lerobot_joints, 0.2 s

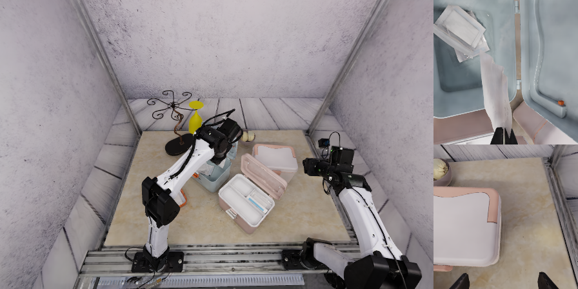R joints -10 62 57 -35 -5 -4, 329 -351 245, 76 -5 -65, -7 -100 0, 61. L joints -40 111 119 -74 -15 -88, 373 52 255, 47 -4 -88, 68 -62 38, 1. Camera -121 75 900, 65 -2 -76, -2 -100 1
{"right_j1.pos": -10.3, "right_j2.pos": 62.4, "right_j3.pos": 56.6, "right_j4.pos": -35.3, "right_j5.pos": -4.8, "right_j6.pos": -4.1, "right_grip.pos": 67, "left_j1.pos": -40.0, "left_j2.pos": 111.4, "left_j3.pos": 119.0, "left_j4.pos": -74.2, "left_j5.pos": -15.2, "left_j6.pos": -87.5, "left_grip.pos": 1}

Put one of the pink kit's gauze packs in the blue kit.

{"right_j1.pos": -10.3, "right_j2.pos": 62.4, "right_j3.pos": 56.6, "right_j4.pos": -35.3, "right_j5.pos": -4.8, "right_j6.pos": -4.1, "right_grip.pos": 68, "left_j1.pos": -37.6, "left_j2.pos": 115.0, "left_j3.pos": 124.1, "left_j4.pos": -77.1, "left_j5.pos": -16.8, "left_j6.pos": -85.3, "left_grip.pos": 0}
